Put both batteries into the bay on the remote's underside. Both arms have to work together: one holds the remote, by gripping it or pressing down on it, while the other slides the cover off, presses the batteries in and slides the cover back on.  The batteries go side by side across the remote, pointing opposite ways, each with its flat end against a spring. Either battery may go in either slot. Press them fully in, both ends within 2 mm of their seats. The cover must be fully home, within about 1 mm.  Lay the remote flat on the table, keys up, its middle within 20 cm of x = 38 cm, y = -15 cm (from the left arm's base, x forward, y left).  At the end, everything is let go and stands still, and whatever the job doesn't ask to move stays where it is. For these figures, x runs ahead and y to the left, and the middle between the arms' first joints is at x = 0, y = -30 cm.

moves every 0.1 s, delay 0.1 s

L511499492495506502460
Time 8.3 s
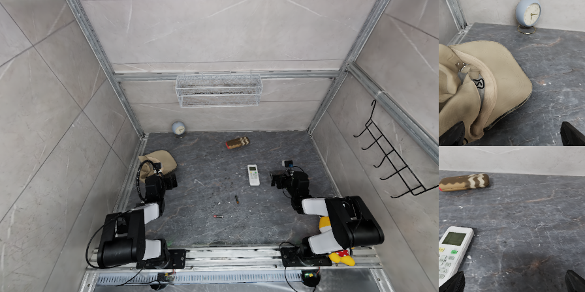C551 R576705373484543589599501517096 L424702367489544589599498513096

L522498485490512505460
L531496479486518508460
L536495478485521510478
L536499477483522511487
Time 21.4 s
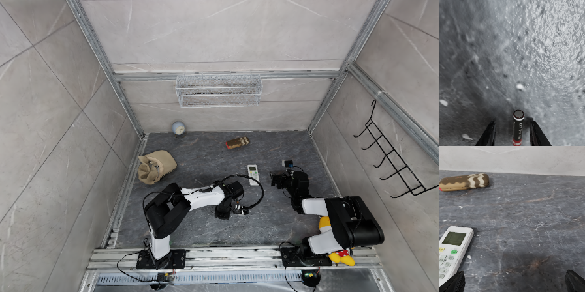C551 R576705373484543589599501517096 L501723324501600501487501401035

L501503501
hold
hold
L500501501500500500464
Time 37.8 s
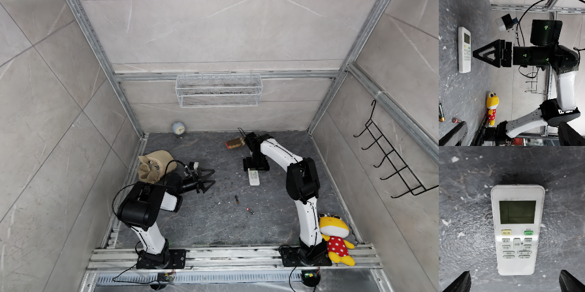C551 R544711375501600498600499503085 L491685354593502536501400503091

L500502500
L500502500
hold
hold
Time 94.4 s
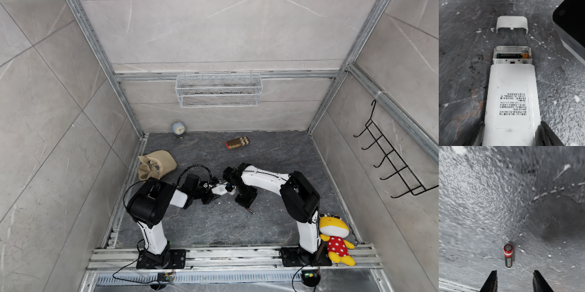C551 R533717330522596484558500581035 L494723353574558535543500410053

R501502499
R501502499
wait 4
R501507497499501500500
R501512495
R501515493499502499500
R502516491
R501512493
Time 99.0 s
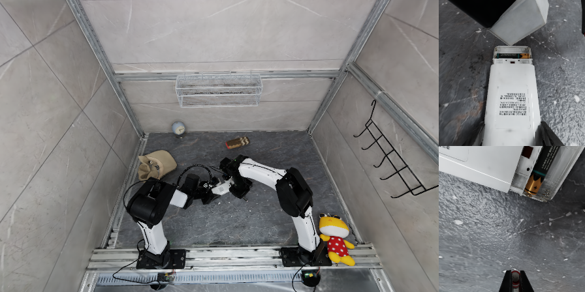C551 R525715343514598489572498570009 L494723353574558535543500410053

R487494532506513503492
R483495541508514504492
R488495533506512503492
R490497530506511503492
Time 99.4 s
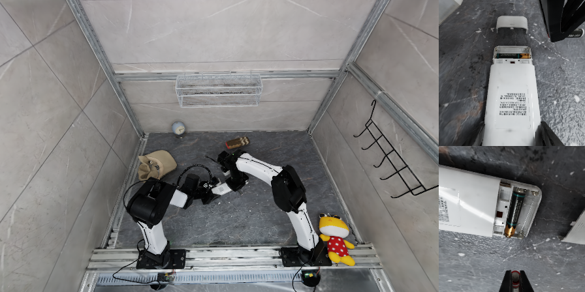C551 R520715353510599493580497560009 L494723353574558535543500410053

R491497526505510503492
R489497527506510503492
R491497526506509503492
R493496523505508503492
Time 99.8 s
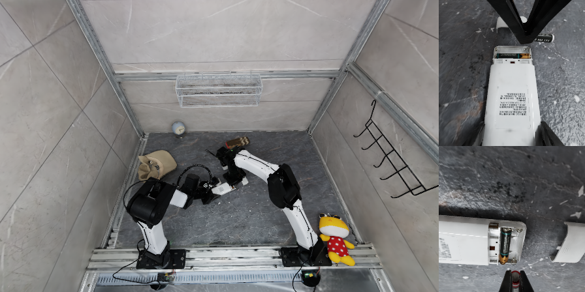C551 R517716360507600496585496552009 L494723353574558535543500410053

R494495520505507503492
R494495518504506503492
R495495515504504502492
R495495514504504502492
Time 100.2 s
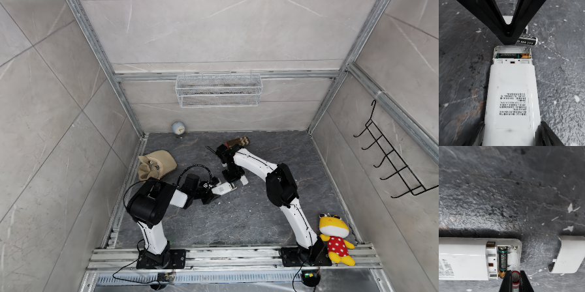C551 R515717364505600498588497547009 L494723353574558535543500410053

R496495514504504502492
R495495515504504502492
R496495516504504502492
R497495513503503502492
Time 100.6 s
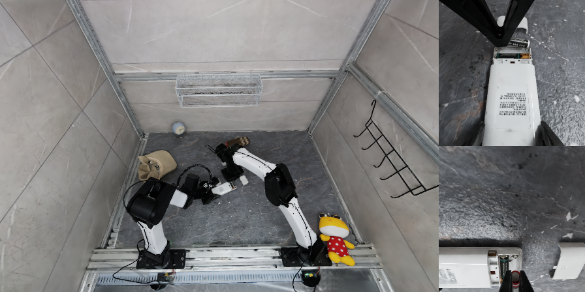C551 R514718366504600499589497545009 L494723353574558535543500410053

R499494510503502501492
R499494508503501501492
R498493508503501501492
R498493508503501502492
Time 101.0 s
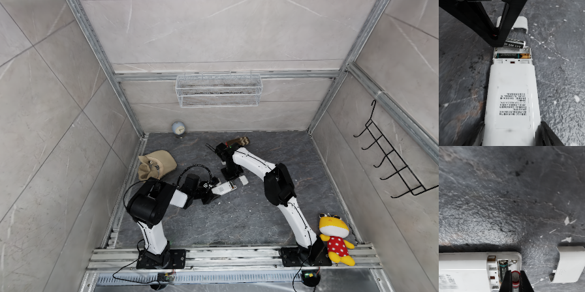C551 R514718367504600499590497543009 L494723353574558535543500410053

R498493508503501502492
R499494507
R499495506
R499496504
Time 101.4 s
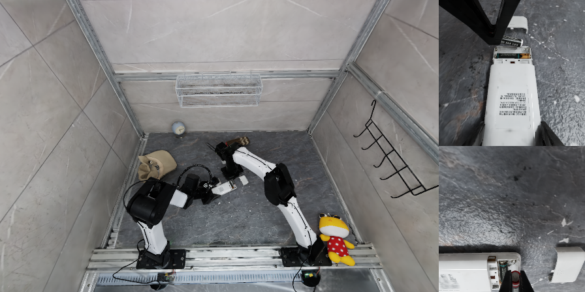C551 R513717368503600500590497543009 L494723353574558535543500410053

R499498502
R499498501
R499498500
R499498500
R499498500
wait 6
R499502497
R498505495
R499506495
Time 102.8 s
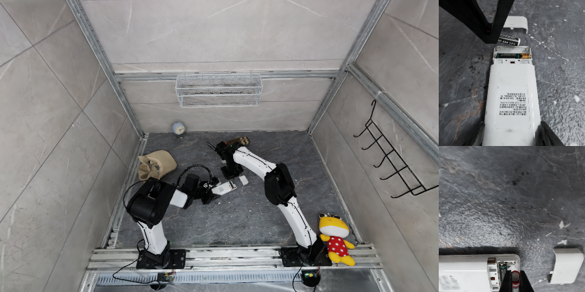C551 R513717368503600500591497542009 L494723353574558535543500410053

R500505496
R499503497
R500502498
R500501498
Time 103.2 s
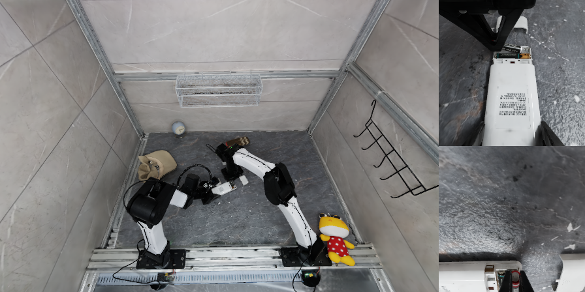C551 R514720368502600500591498542009 L494723353574558535543500410053

R500503497
R500502497
R500502498
R501502496
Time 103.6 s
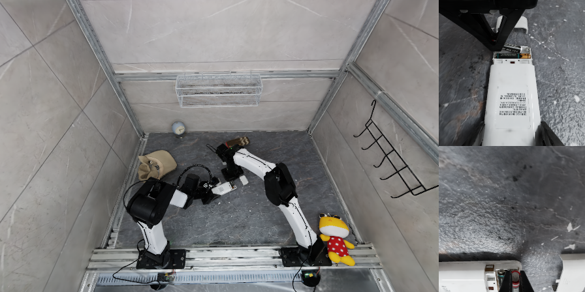C551 R514720368502600500591498541009 L494723353574558535543500410053

R502502494
R502502494
R502502493
R502503494
